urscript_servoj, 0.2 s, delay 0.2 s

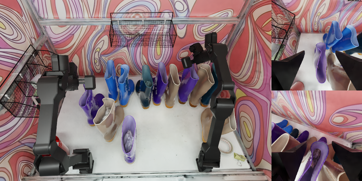R joints -4 120 132 -65 -20 -22, 517 -282 273, 58 31 -75, 43 -90 -4, 70. L joints 2 68 93 -70 0 0, 287 312 348, 71 1 -71, 2 -100 0, 86. Camera -208 43 874, 64 0 -77, -1 -100 -1
servoj([-0.0720, 2.0873, 2.2980, -1.1401, -0.3570, -0.3796]) # right
rq_move(47) # right
servoj([0.0277, 1.1826, 1.6169, -1.2192, 0.0044, 0.0002]) # left
rq_move(0) # left

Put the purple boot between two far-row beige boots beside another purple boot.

servoj([-0.0635, 2.0744, 2.2113, -1.0735, -0.3496, -0.3740]) # right
rq_move(170) # right
rq_move(1) # left
